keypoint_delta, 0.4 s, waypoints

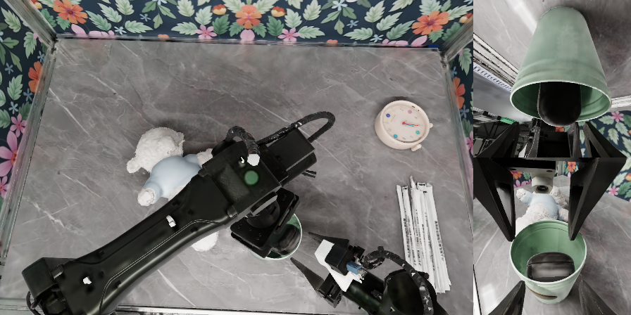R 124 598 14, -73 39 55, 61 3 79, 55. L 65 578 45, 31 90 -30, 56 7 82, 69. Camera 762, -1 95 31, 100 1 0

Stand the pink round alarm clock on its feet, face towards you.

R501483498498488501489486497 L497486502508494500511502508
